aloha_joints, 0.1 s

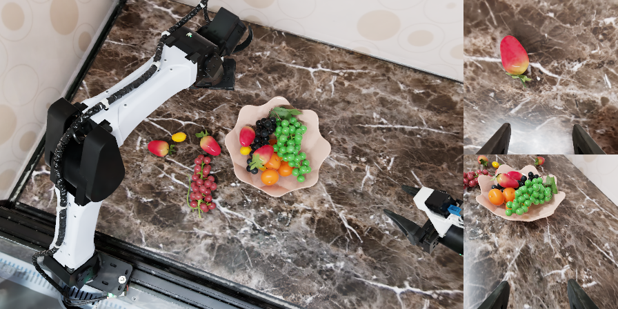R joints -20 94 62 -47 -57 -87, 340 -280 151, 39 75 -53, 92 -37 14, 57. L joints -16 132 115 -54 -10 -31, 513 179 89, 37 8 -93, 27 -96 3, 58. Camera 156 14 748, 27 9 -96, 33 -94 0
[-0.278, 2.306, 2.007, -0.938, -0.182, -0.543, 0.62, -0.350, 1.638, 1.084, -0.821, -0.998, -1.512, 0.61]

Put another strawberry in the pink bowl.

[-0.245, 2.356, 2.094, -0.943, -0.236, -0.581, 0.63, -0.350, 1.638, 1.084, -0.821, -0.998, -1.512, 0.61]
